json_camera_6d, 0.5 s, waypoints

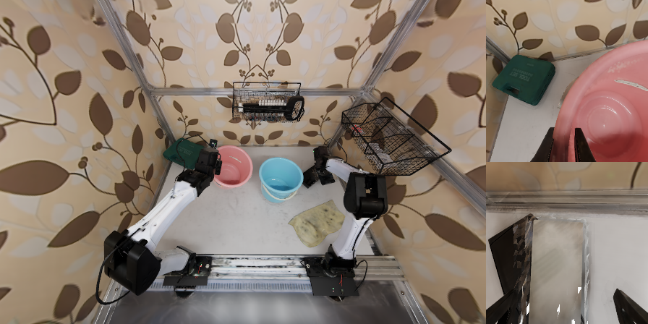R 490 75 883, 55 30 78, 13 89 -44, 93. L -153 -7 710, -11 -30 95, 97 18 17, 18. Camera 798, 0 -63 -78
{"right": {"position": [0.490, 0.075, 0.883], "rotation": [0.825, -0.343, -0.450, 0.132, 0.890, -0.437], "gripper": 0.093}, "left": {"position": [-0.153, -0.007, 0.710], "rotation": [0.224, -0.937, -0.268, 0.968, 0.182, 0.174], "gripper": 0.018}}

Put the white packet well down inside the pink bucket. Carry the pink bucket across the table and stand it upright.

{"right": {"position": [0.486, 0.059, 0.876], "rotation": [0.841, -0.298, -0.452, 0.135, 0.924, -0.358], "gripper": 0.093}, "left": {"position": [-0.153, -0.007, 0.710], "rotation": [0.219, -0.940, -0.263, 0.968, 0.176, 0.176], "gripper": 0.000}}
